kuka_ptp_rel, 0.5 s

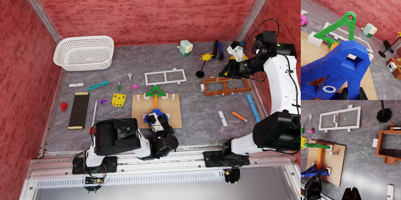R joints -13 84 87 -76 -32 -9, 306 -282 242, 36 44 -82, 11 -89 -43, 0. L joints -82 117 37 53 -72 -57, 203 -25 61, 98 -15 -14, -6 -86 51, 12. Camera -133 34 831, 49 0 -87, -5 -100 -2

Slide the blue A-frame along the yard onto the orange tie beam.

L: PTP_REL {A1 1.56, A2 0.67, A3 0.20, A4 2.49, A5 1.38, A6 2.10}
L: GRIP(0.0)
